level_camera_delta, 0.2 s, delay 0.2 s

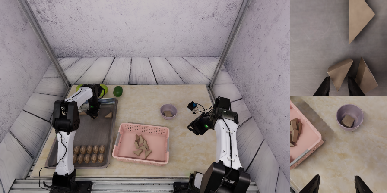R 238 697 429, -36 82 44, 78 1 63, 54. L -355 863 608, -17 98 -5, 6 6 100, 26. Camera 887, -1 74 67, 100 2 0

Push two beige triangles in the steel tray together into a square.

R500500500500500500501 L500475501501501500499
